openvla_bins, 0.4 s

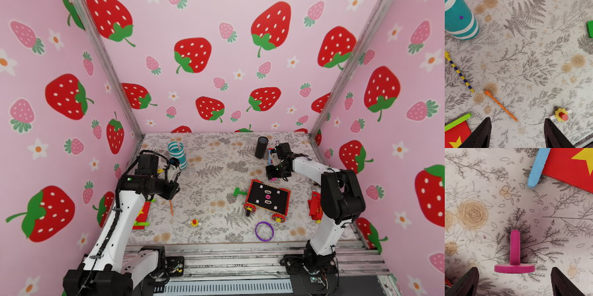R 277 141 969, -7 35 93, 99 -12 12, 74. L -208 163 753, 24 23 94, 88 36 -31, 53. Camera 863, 1 -67 -74

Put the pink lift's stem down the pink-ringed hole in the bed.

127 132 136 128 128 128 196 128 128 128 128 128 128 140
